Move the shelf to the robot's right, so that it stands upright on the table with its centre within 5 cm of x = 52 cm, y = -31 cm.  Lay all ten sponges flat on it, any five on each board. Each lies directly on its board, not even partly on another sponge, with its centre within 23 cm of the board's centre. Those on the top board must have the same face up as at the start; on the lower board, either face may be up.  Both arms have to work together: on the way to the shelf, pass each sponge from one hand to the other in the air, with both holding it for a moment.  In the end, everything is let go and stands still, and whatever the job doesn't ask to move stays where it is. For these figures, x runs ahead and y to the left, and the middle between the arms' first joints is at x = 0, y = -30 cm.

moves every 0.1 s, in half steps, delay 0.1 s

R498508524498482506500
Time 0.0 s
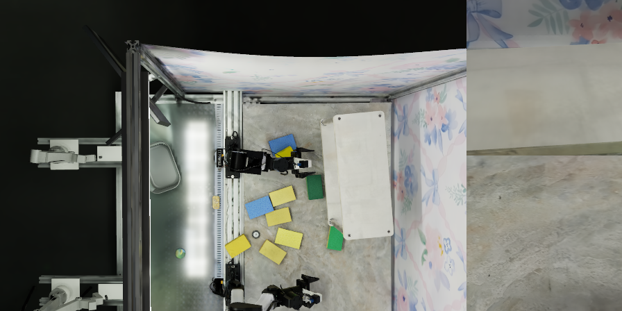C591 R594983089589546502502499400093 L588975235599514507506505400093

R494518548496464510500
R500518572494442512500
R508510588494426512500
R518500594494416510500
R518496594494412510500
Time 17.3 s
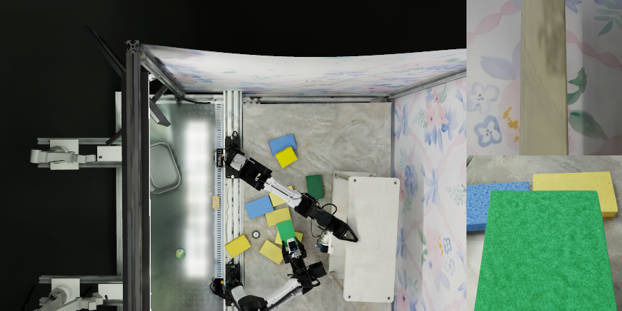C591 R554971146477566572594497533055 L616913155578498437503600500040

L542528548506472506506
L552534556508464508500
L554536558508462508500
L550536552508464508500
L542536542508468508500
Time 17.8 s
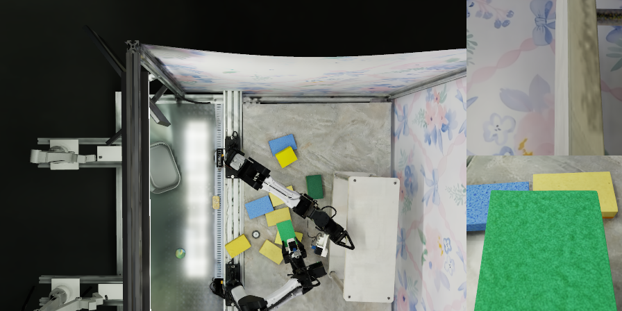C591 R554971146477566572594497533055 L614910153573495432505600497059

L534534534508472508500
L528532526506476508500
L518526528504476506500
L506520528502476504500
L470524520500484508500
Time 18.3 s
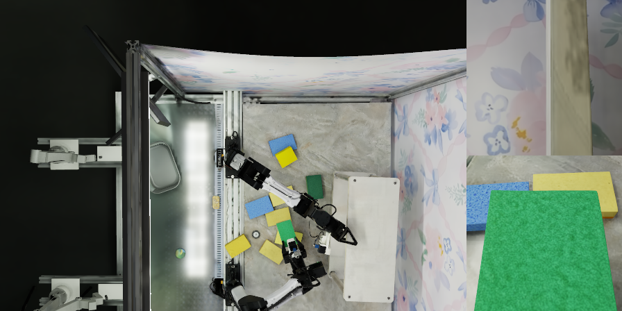C591 R554971146477566572594497533055 L617914157580499440502600501059

L434516514496492510500
L402510506488506522500
L384506498478518534500
L396528506470526556533
L410546512464530572533
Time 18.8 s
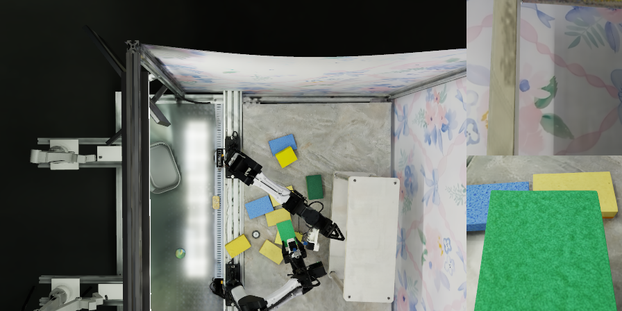C591 R554971146477566572594497533055 L603921159578509438488599500067

L420552518460532582518
L428554526460530586500
L430548530458530584500
L428540528456530580500
L430540528456532574500
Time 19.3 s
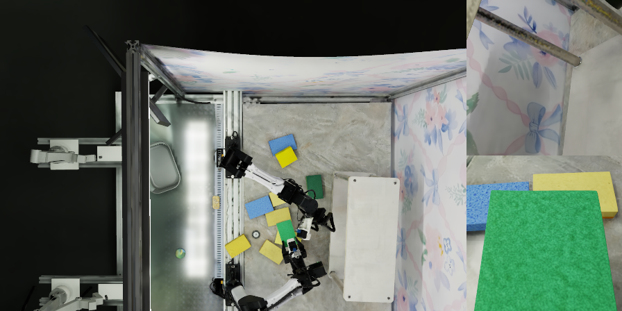C591 R554971146477566572594497533055 L591933166556526421440579484092

L434538526456534570500
R524500508500512498490 L436552528458534568500
R546500514500522496490 L438562530458534566500
R578500522498536494490 L440578532460534566500
R598502524498548494490 L446588532462534568500
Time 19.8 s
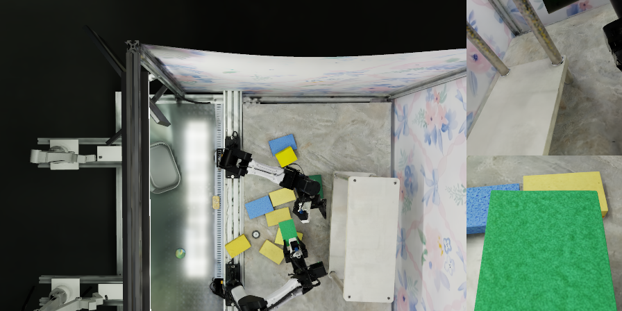C591 R559970148483565574597497526055 L582948175532525409411541479092

R600504524498550496490 L456594532468528564500
R596506524498548498490 L462592532474522560500
R562508520498532502490 L478576526484510544500
R530508516498518502490 L492562522494502530500
R514502510498508500490 L496536510498500516500
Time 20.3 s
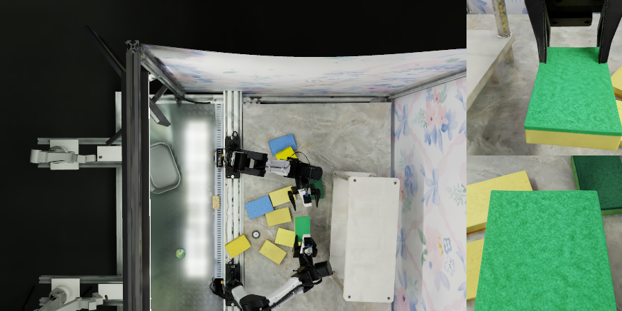C591 R570972151498566575600499504055 L579967182518522404402506483092

R510498506498504496490 L494516502498502510500
R512498504498504496490 L492508498498502506500
R512498504498504494490 L492508498498502506500
R512498504498504494490 L492508498498502506500
R512498504498502494490 L492506498498504506500
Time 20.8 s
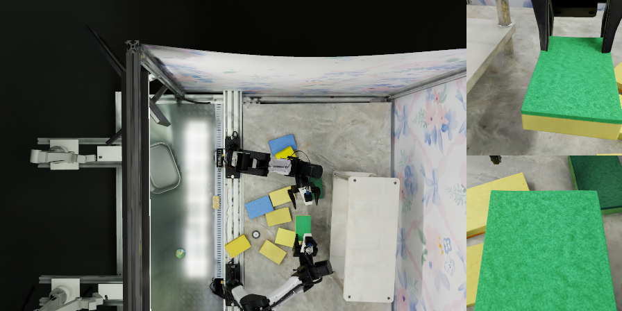C591 R571972152498566575600501502055 L579969183519523404402503482092

R510498502498502494490 L492506498498504506500
R508498502 L494504498
R506498502 L496502500
R504498502 L496502500
hold
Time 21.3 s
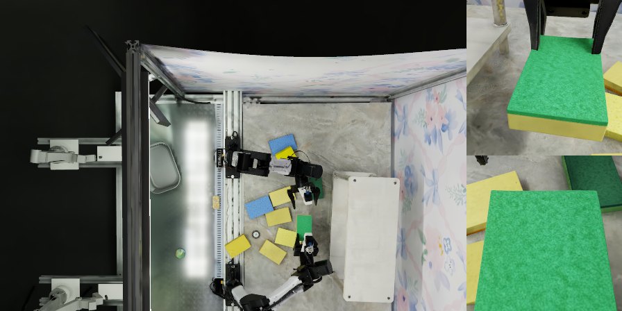C591 R572972153500566575600499501055 L578970183517522404401500483092

hold
hold
hold
hold
hold
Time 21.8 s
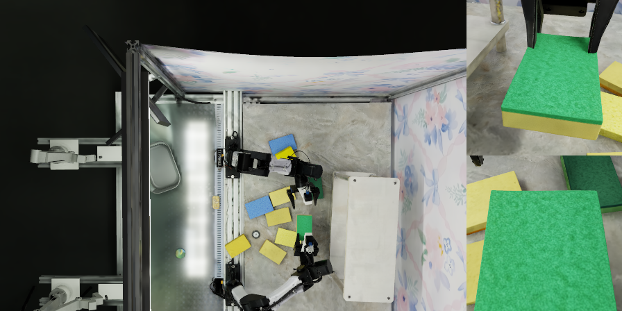C591 R572972153500567575600498501055 L578970183516522404401499483092

L502500488500502498500
L504500478500506498500
L504500452500514496500
L508496432498520494500
L506490422498522492500
L506490424498522492500
L504488442498516492500
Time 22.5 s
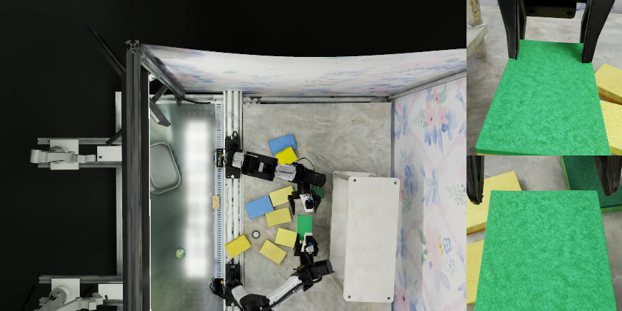C591 R572972153500567575600498501055 L578972173506523403400498494092

L506488456498512492500
L502490476498506494488
L502492486498504496488
L502492490498502496493
L502490492
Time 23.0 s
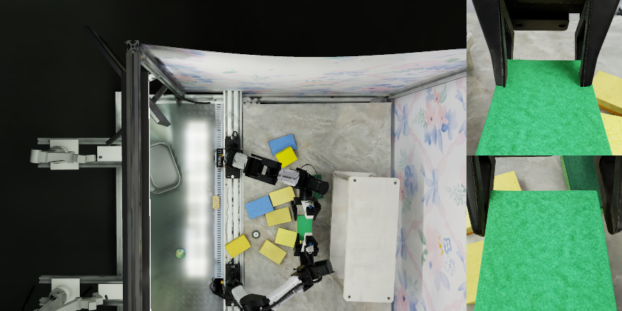C591 R572972153500567575600498501055 L578972167501522402400499499081

L502490492
L502490492
L504490492498502494460
L504492494500502496460
L504494496500500496460
L504496498500500498460
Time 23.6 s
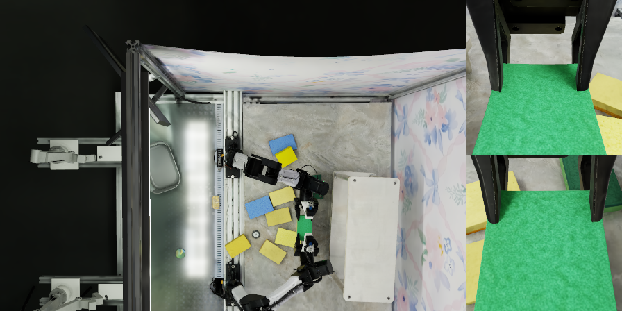C591 R572972153501567575600498501055 L578971167500522402400500500055

L504496498500500498460
L504496498500500498460
L504496498
R496500500 L502496498
R496500500500498502539
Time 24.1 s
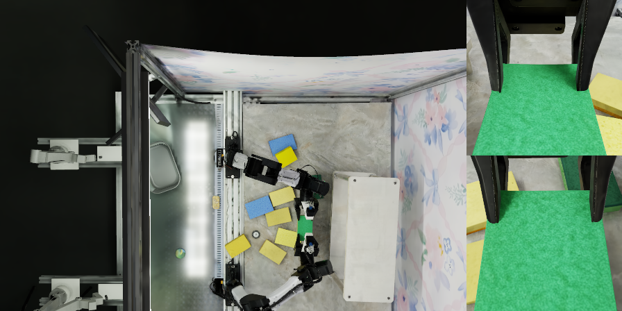C591 R572972153501567575600498500055 L579971167499522402400500501055

R496500500500498502539
R496500500500498502531
L498506504
L496510506
L496510506
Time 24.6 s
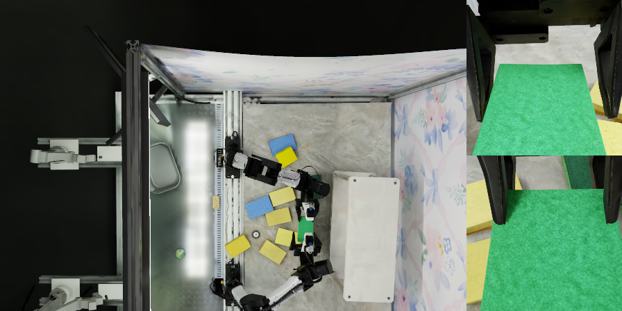C591 R572972153500567574600498501091 L579969166499521402400503501055

L496510506
R494502484500500502500 L492512516502498506490
R486502470498498506500 L490512528504498508490
R496498448496514508500 L504492554506478508490
R508492426492530510500 L518470576506460506490
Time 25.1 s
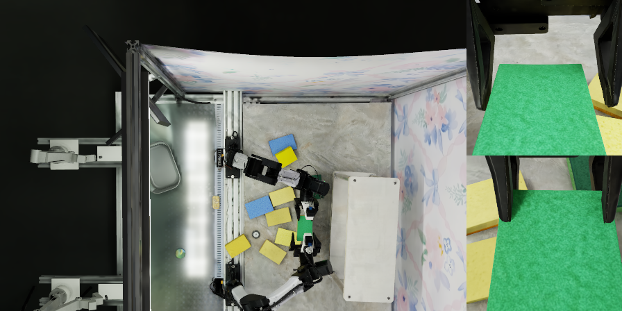C591 R571972151498567574600500502091 L579971167500522402400500500055

R512492422490554514500 L514434590508434510490
R506494428488572518500 L514408592508416512490
R492504440486584524500 L500398594510404514490
R490512446486594528500 L496400598510398516490
R482520450486596532493 L496404604510396516490
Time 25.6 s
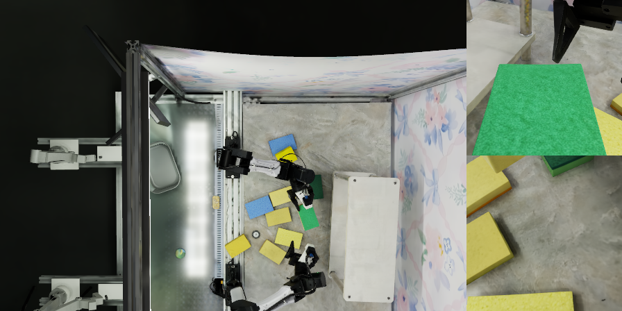C591 R569971140513571569595511470091 L576956184538527411408498460055

R472524452484598534493 L496412608510396514490
R468526448484598534495 L512410606508396510490
R466526444482598532500 L530390606508398502490
R466526442482598532500 L552374606506398498490
R462528440482598532500 L560370610506400494490
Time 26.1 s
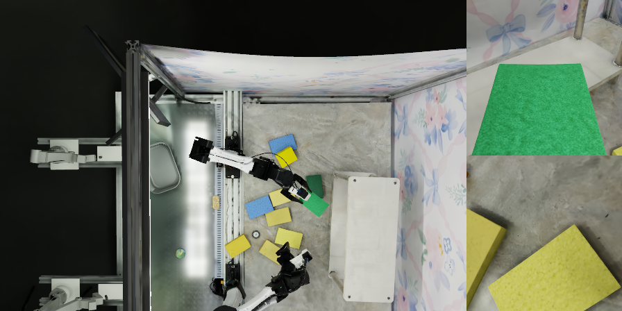C591 R561974136526582551564525427085 L575932200579528446444500417055

R460528440482598530500 L562372600504406494490
R458526438482598528500 L560374590502410492490
R456524440482596528500 L568376560496430486490
R456522440482596526500 L576376538492448480490
R458518446484594524500 L592410512490474478490
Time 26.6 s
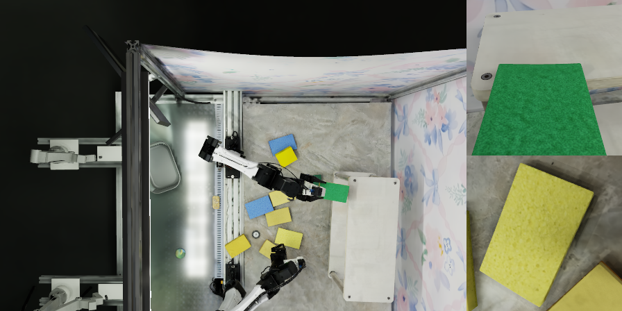C591 R551978131526593527511525404085 L589904210597522490489503401055

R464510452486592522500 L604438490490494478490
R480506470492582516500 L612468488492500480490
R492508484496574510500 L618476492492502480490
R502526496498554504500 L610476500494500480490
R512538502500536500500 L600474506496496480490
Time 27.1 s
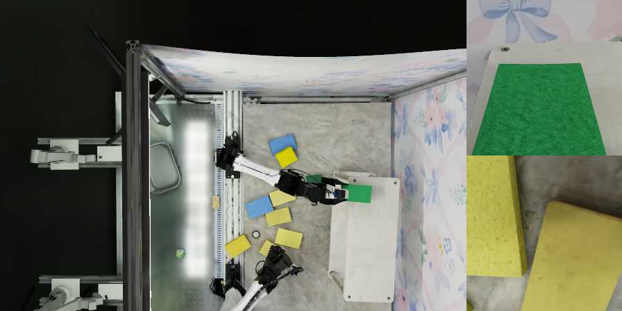C591 R546980129519597515470520407085 L609906208597521492492501400055

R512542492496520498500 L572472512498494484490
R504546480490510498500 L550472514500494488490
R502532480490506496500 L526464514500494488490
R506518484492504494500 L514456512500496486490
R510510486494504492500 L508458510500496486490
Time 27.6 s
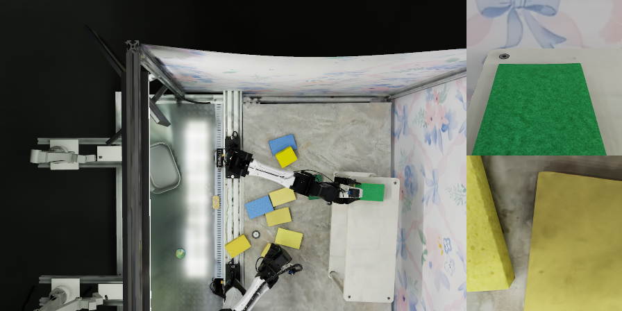C591 R545987129516598512462518409085 L621910208597522494494500400055

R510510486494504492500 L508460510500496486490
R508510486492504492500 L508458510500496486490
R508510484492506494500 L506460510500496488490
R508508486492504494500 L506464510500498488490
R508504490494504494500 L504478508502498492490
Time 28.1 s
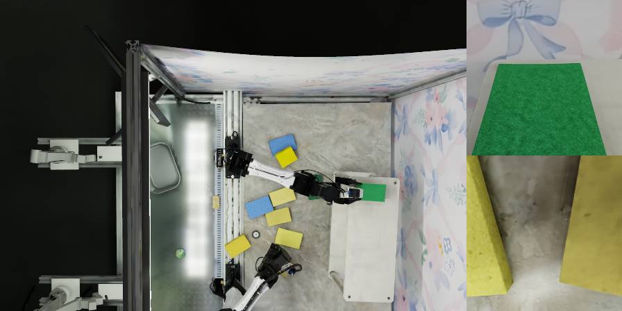C591 R545987129517598511461517409085 L621906209598517494494500400055

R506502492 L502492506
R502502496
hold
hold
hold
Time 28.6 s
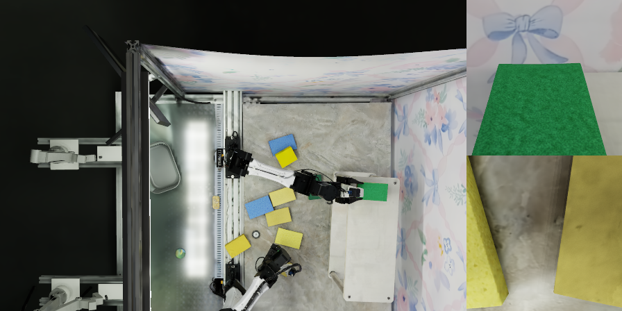C591 R546988128520598509460516410085 L622905209599516494494501400055

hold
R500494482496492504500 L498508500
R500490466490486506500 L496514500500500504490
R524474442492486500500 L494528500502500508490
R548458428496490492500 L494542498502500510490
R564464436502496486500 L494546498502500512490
